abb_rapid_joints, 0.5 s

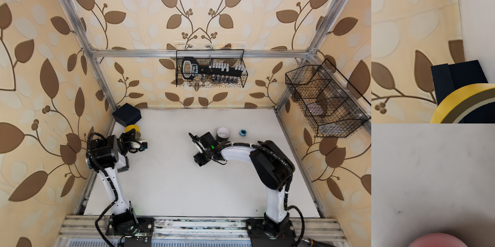R joints 39 114 66 -14 0 -1, 348 -19 18, 37 31 -88, 65 -76 0, 72. L joints 17 125 40 78 29 101, 472 372 84, 98 -19 -11, -8 16 -98, 10. Camera -138 55 888, 64 1 -77, 1 -100 -1
T_ROB_R: MoveAbsJ [38.7,114.2,66.4,-14.0,-0.4,-1.1], vmax, fine, tool0;
T_ROB_R: g_MoveTo 71.6;
T_ROB_L: MoveAbsJ [17.5,124.6,40.5,77.6,28.9,101.5], vmax, fine, tool0;
T_ROB_L: g_MoveTo 10.1;

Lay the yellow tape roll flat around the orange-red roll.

T_ROB_R: MoveAbsJ [35.5,103.3,70.6,-29.7,-0.5,-1.2], vmax, fine, tool0;
T_ROB_R: g_MoveTo 79.7;
T_ROB_L: MoveAbsJ [12.3,99.6,38.1,46.2,26.6,89.4], vmax, fine, tool0;
T_ROB_L: g_MoveTo 0.0;
